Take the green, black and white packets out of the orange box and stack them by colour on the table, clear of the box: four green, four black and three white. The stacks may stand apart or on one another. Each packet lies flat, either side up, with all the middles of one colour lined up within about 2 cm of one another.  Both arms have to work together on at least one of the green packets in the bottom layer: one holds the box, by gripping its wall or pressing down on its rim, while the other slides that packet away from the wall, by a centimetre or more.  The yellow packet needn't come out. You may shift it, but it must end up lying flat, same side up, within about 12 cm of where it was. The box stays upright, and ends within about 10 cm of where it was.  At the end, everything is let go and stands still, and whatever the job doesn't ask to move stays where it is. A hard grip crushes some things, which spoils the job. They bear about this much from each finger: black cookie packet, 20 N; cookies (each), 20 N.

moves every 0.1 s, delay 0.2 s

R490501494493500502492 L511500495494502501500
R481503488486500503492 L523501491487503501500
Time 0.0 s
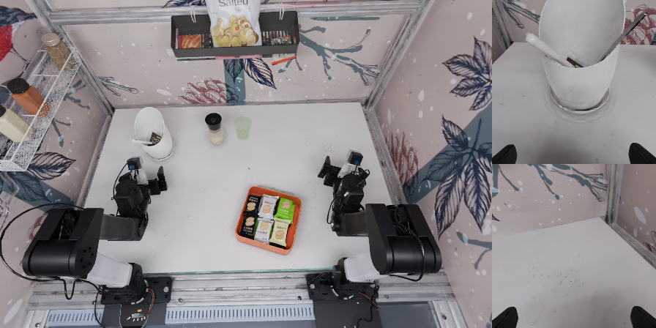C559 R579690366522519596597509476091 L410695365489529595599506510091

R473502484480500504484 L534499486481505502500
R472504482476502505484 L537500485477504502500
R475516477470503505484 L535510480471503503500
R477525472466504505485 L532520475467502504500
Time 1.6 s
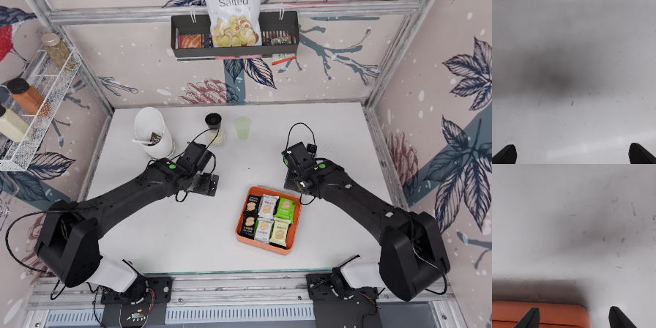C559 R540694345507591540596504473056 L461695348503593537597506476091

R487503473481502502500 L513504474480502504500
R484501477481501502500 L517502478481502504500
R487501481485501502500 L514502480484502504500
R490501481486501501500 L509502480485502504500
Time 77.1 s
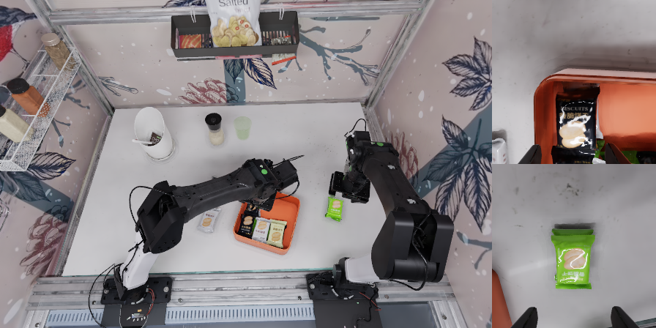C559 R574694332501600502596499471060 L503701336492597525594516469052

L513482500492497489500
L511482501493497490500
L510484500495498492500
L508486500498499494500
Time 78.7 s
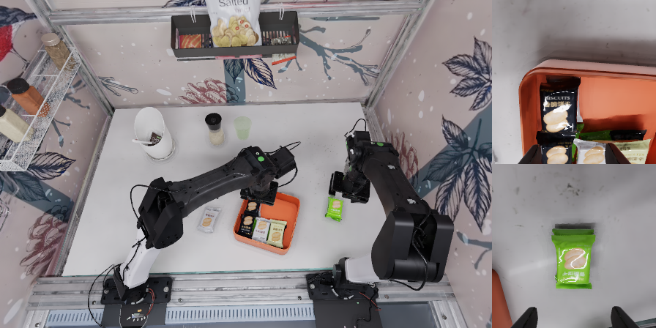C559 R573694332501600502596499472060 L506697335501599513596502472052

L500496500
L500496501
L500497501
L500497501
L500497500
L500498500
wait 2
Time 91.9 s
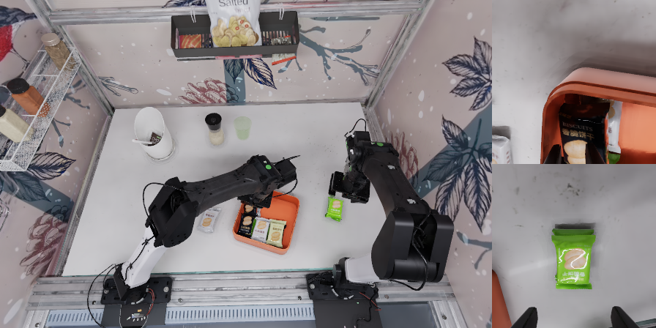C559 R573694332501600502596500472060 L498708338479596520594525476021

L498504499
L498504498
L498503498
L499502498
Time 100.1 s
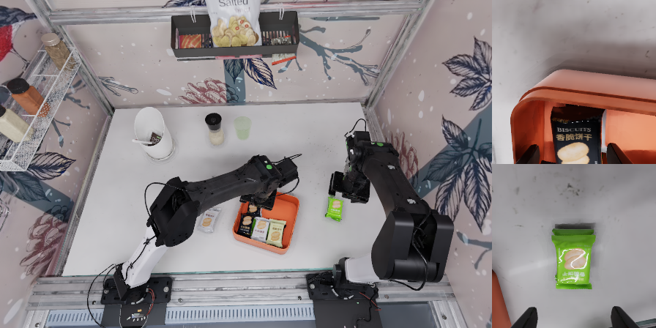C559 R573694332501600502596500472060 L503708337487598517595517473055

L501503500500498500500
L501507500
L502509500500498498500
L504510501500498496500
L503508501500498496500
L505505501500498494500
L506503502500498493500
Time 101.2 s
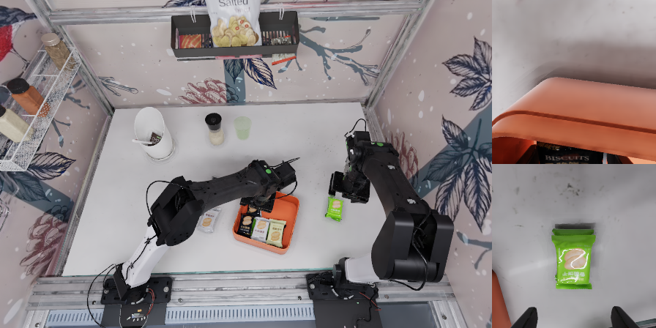C559 R573694332501600502596500472060 L503716337489598517595515474055

L501488498499499495500
L501487498499499495500
L501487498499499496495
L501487499499499496495
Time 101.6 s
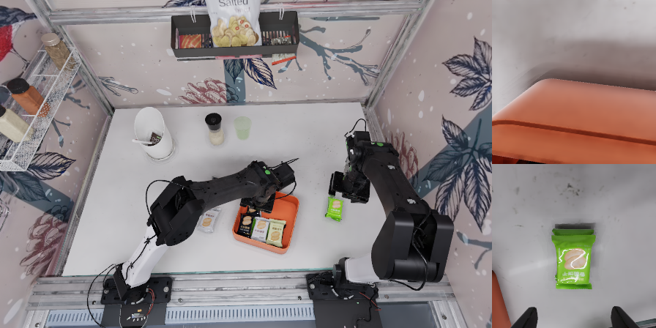C559 R573694332501600502596500472060 L503716337490598516596514474055

L501487499500499496495
L501487499500499496495
L501488498500499496495
L502489499500500497495
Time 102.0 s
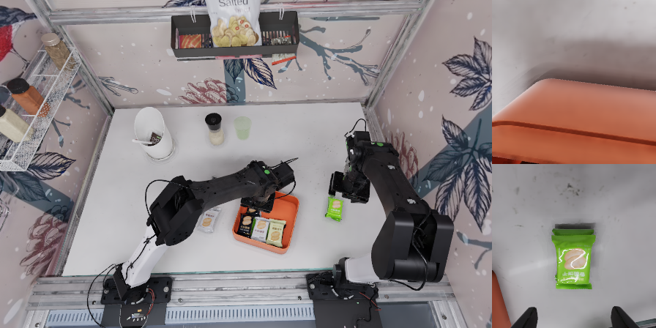C559 R573694332501600502596500472060 L503715337491598515596513474047

L502494500500500498495
L501500500500500500495
L500502500500500500495
hold
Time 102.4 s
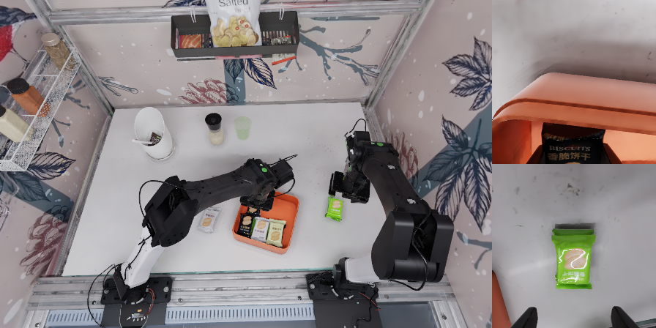C559 R573694332501600502596500472060 L503712337494599516596510475040

hold
hold
hold
hold
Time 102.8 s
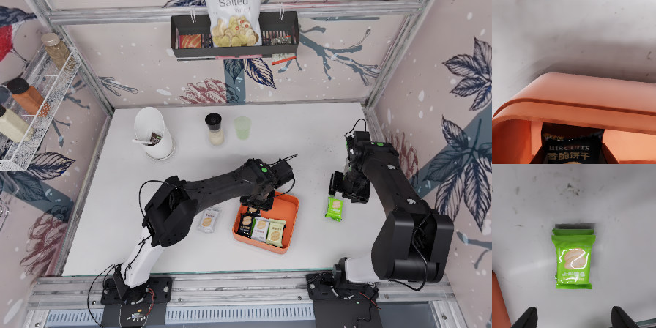C559 R573694332501600502596500472060 L503713337494599516596510475038

hold
hold
hold
L500501500500500500495
L500501500500500500495
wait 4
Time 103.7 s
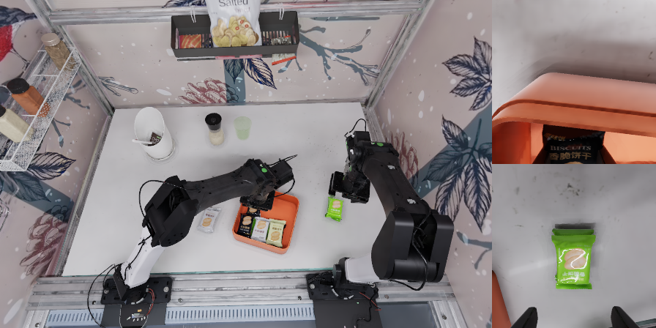C559 R573694332501600502596500472060 L503713337494599515596510475035

L501489502
L501478503
L498462500499500502500
L495451497498500504500
L487448499498500503500
L479451501499500503500
L465468504499500502500
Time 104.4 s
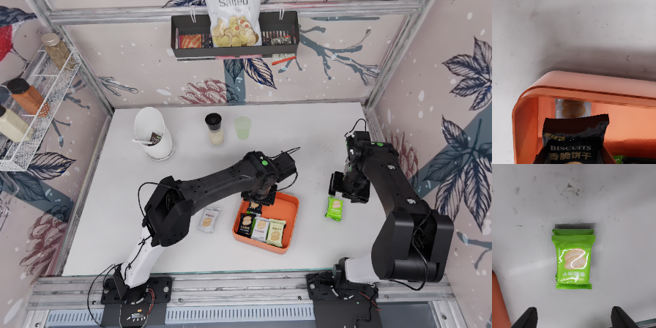C559 R573694332501600502596500472060 L505700338495599516596509475035

L457478508
L466486506
L469494508500504498500
L471500509500506496500
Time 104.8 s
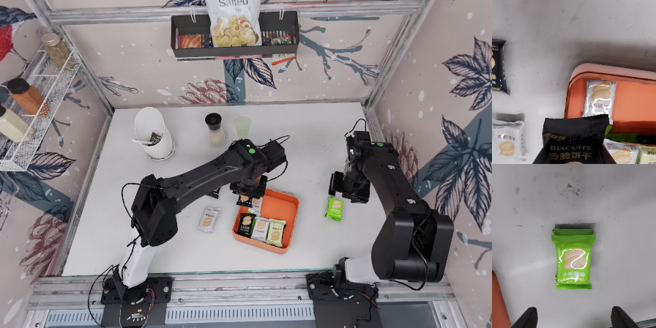C559 R573694332501600502596500472060 L491693340492599515597511478035

L464503509499507496500
L477497510501506495500
L480495512502506493500
L481497510502507493500
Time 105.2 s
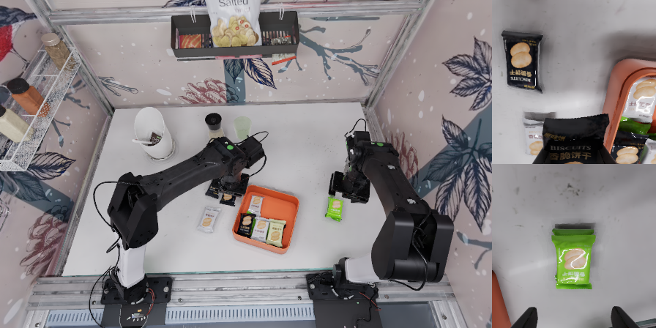C559 R573694332501600502596500472060 L479695342493599512597510476035

L478500508501507494500
L478498509501506495500
L488497508501505496500
L493497506501506496500
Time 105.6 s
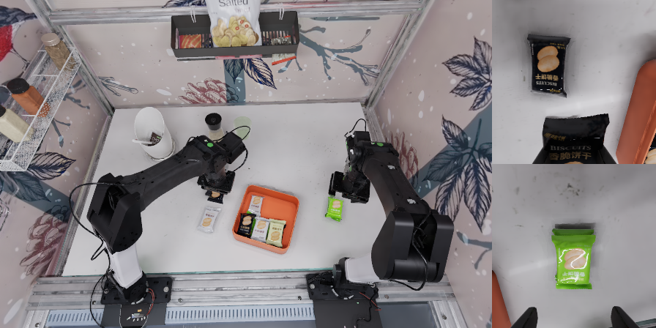C559 R573694332501600502596500472060 L470696344497599512596506474035

L494497505501505496500
L492497504501504497500
L492496504501504497500
L495496504501504497500
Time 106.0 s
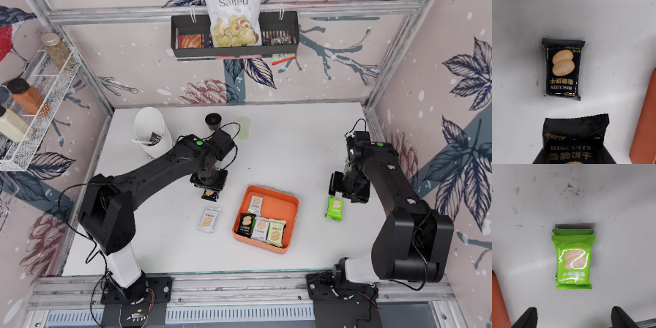C559 R573694332501600502596500472060 L467697346499599512596504471035

L496497503501504497500
L495497503500503497500
L495497503501503497500
L498496502501503497500
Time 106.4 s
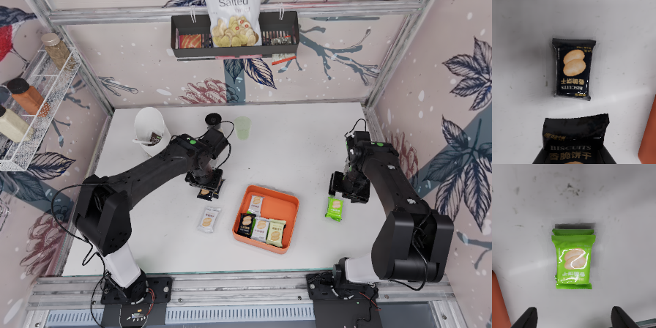C559 R573694332501600502596500472060 L464697347501599512595503470035

L501495501501503498500
L504495501501502498500
L504495501
L504495501
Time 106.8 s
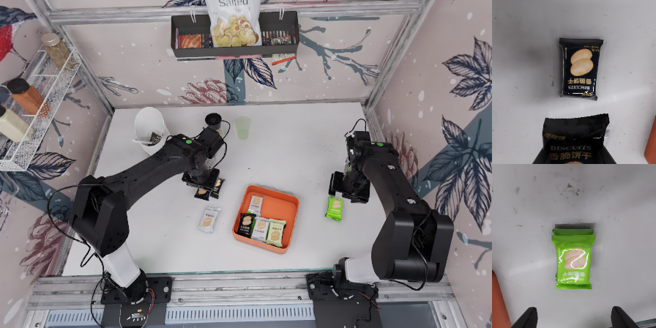C559 R573694332501600502596500472060 L462697347501599512595503469035

L504495501
L503495502
L503495502
L503496502
L502496502
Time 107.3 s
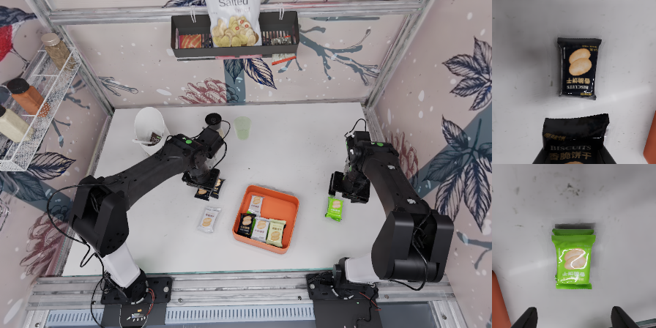C559 R573694332501600502596500472060 L463697347502599512595502468035

L502497502
L502497502
L501498501
hold
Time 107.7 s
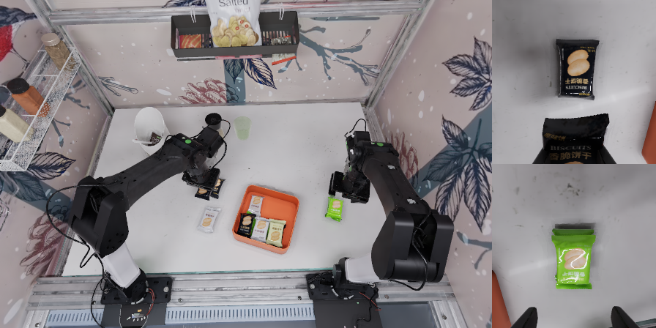C559 R573694332501600502596500472060 L463696347503599513595502468035

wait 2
L503509508
L506517517
L510526527501501499500
L512537533
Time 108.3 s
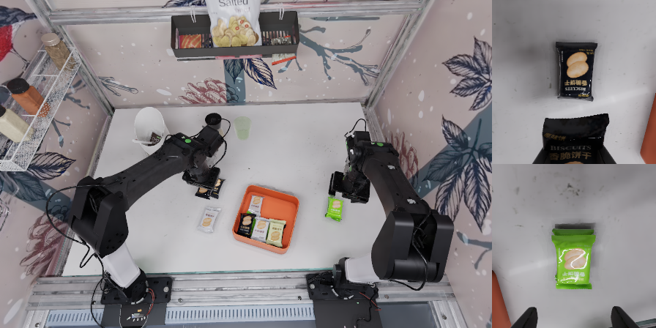C559 R573694332501600502596500472060 L464695348504599514595501468035

L507535525
L506533518
L504531512500500500500
L502529508
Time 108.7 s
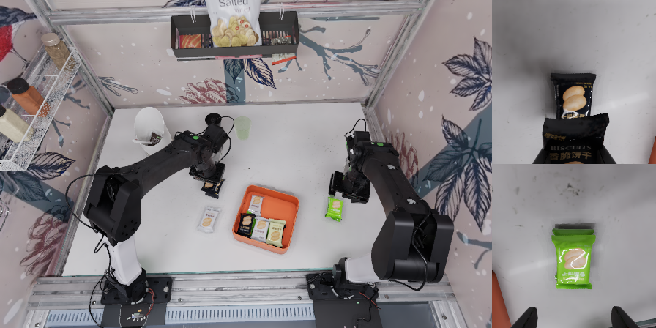C559 R573694332501600502596500472060 L467703356504599515595501467035

L499531502
L495529496496499503500
L492526493494499504500
L493522494494499504526
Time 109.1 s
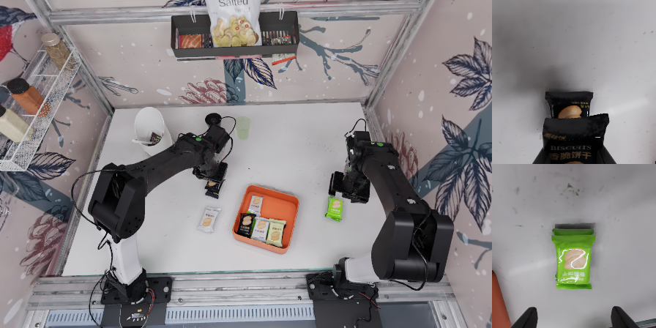C559 R573694332501600502596500472060 L469706358506598518594500467035

L493520494495499503526
L494520494495499503514
L493519494495499503500
L493520494495499503500
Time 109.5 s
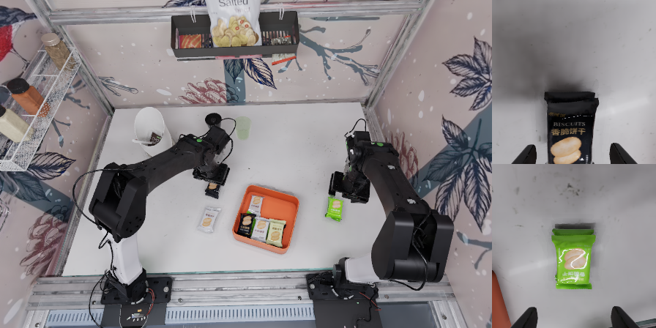C559 R573694332501600502596500472060 L469707358506598517594500467060

L493519494495499503500
L494503495495499503500
L496483496497500502500
L507461489499500504500
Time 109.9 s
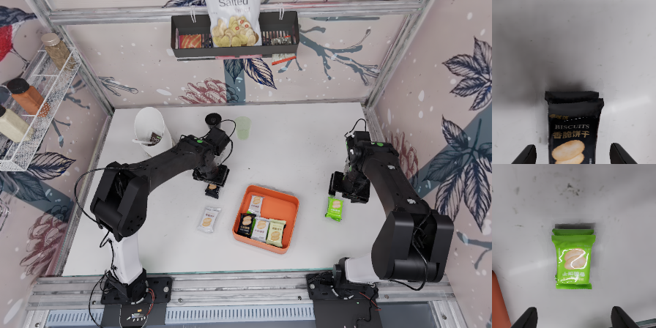C559 R573694332501600502596500472060 L467710357504599514595501468060

L518446482501501506500
L529455478505501507500
L536470475508502508500
L536484477510500508500
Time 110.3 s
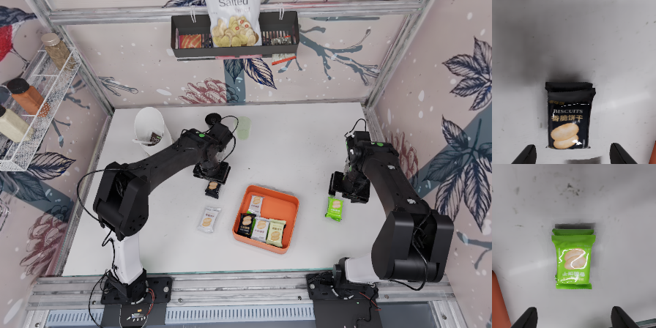C559 R573694332501600502596500472060 L473700355502599514594503466060

L525488487510498507500
L526490492511497507495
L525495492510497508495
L525498490509497508495
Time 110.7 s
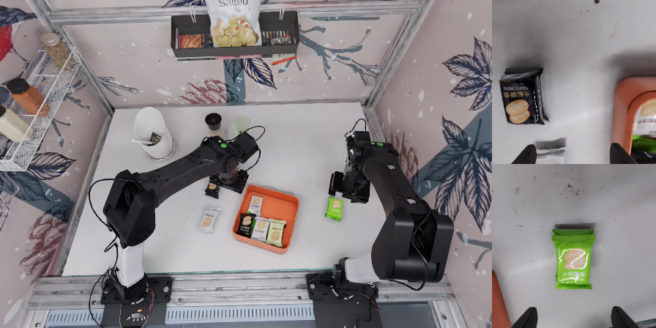C559 R573694332501600502596500472060 L484697348497598521592511463058

L523497488508498508495
L514495493507497506495
L509493497507497505495
L507494498506498505495
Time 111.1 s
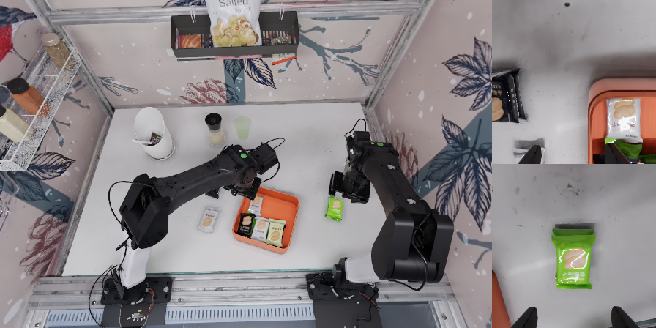C559 R573694332501600502596500472060 L494698344491596527591518464049

L508495497506498505495
L509495496505499505495
L507496495505499505495
L506495496505499504495
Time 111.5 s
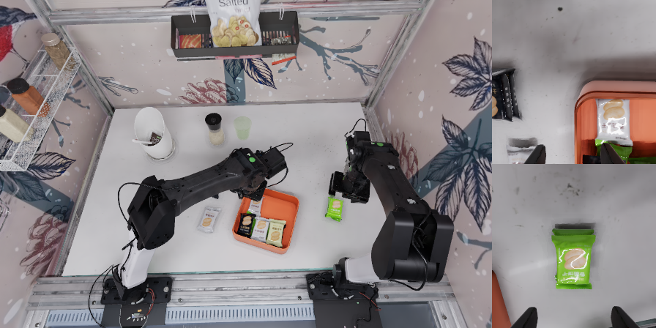C559 R573694332501600502596500472060 L496698343489595529591521465043

L506495497505499504495
L506494497505500504495
L504494499504500503495
L501495499504500503495
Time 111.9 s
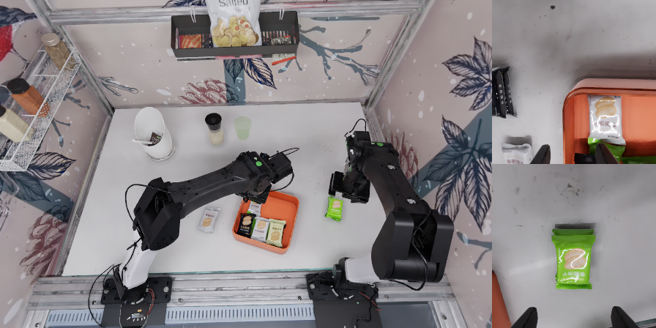C559 R573694332501600502596500472060 L499698342487594531591524465036

L499495500504499503495
L500495501504499503495
L500495500503500503495
L500495500503500503495
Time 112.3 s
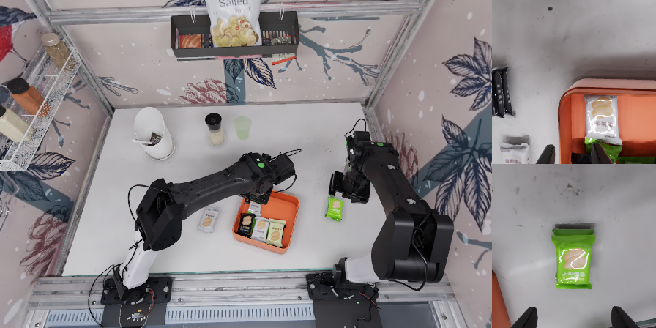C559 R573694332501600502596500472060 L499698341486594532591525466028

L500496500502500502495
L499497500502500501495
hold
hold
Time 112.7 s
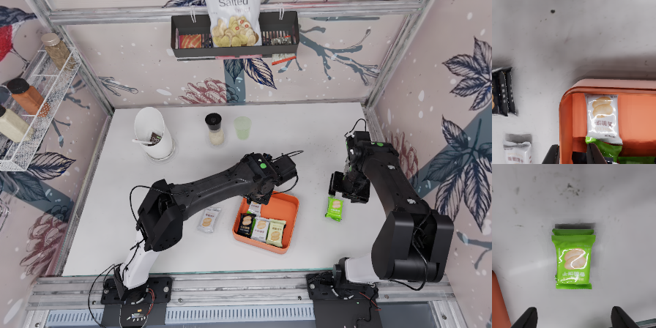C559 R573694332501600502596500472060 L499697341485593534590527466021

hold
hold
hold
L501505497
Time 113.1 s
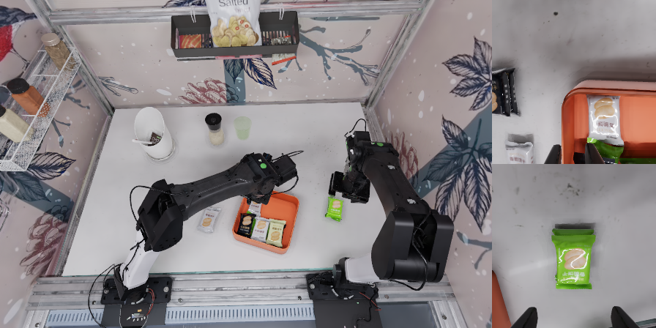C559 R573694332501600502596500472060 L499697341484593534590528467020

L502510494499499500500
L504519495500499499500
L506525498
L506529501501500498500
L507528504501500497500
L506520504501500497500
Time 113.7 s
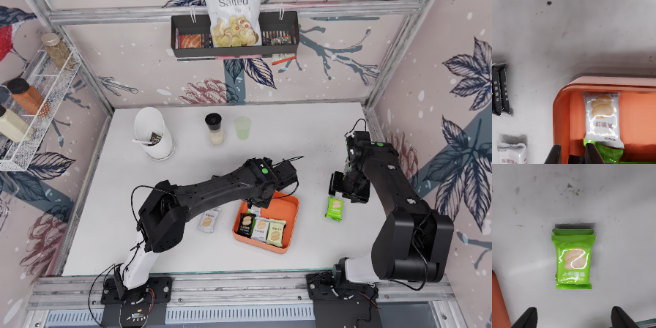C559 R573694332501600502596500472060 L499702340484593534590528467020

L505518504501500497500
L502517503
L500516502
L499514502
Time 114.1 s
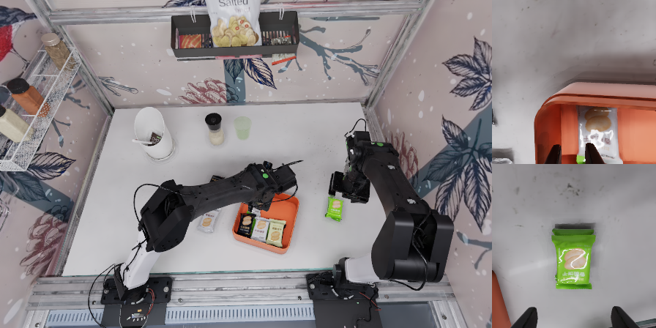C559 R573694332501600502596500472060 L500708340486593535591527467020

L500512503
L499512503500500500500
L499510503
L498510502
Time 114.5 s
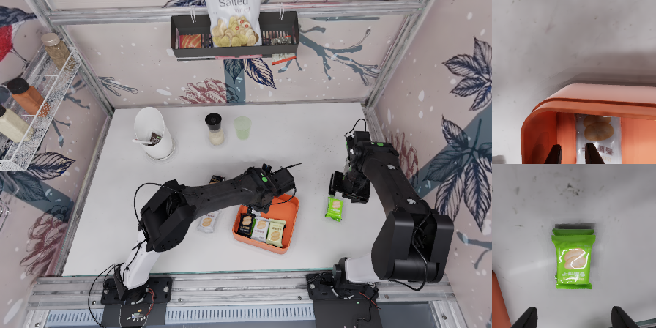C559 R573694332501600502596500472060 L499711340486593535591526467020

L496511501499500501500
L495511501
L496509501
L497508502
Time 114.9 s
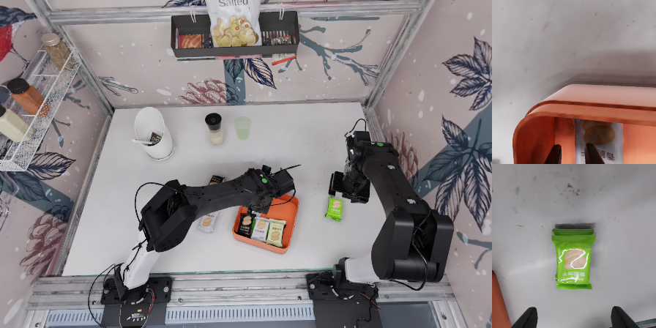C559 R573694332501600502596500472060 L499712340485593535591527467020

L497507502
L497506502
L497506502
L497506502
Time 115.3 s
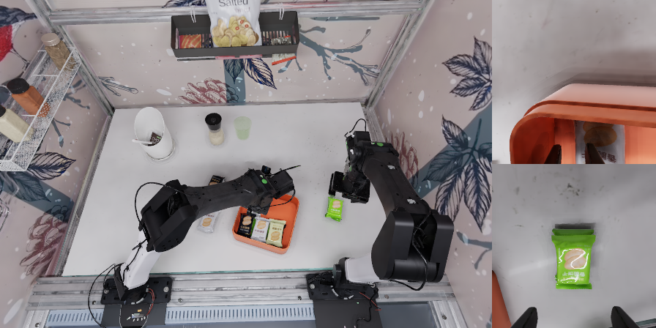C559 R573694332501600502596500472060 L499713340486593535591527467020

L498505501
L499505500
L498503500
L498503500
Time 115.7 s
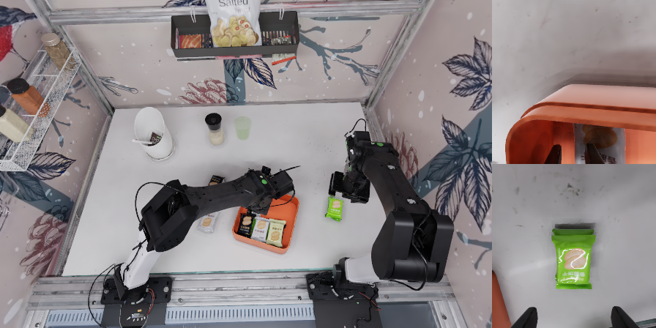C559 R573694332501600502596500472060 L499714340486593535591527467020

L499502500
L499502500
L499501500
L499501500
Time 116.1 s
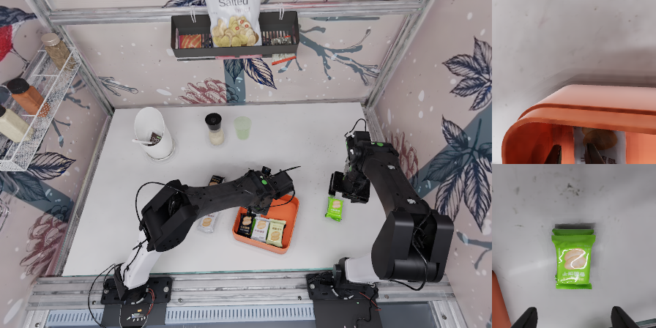C559 R573694332501600502596500472060 L499714340486593535590527466020

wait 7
L500500499
L502500498
L504499497499499501509
L505498496499500502509
L507499496499500500516
L507500496499500499511
L506500496499500499506
L505501495
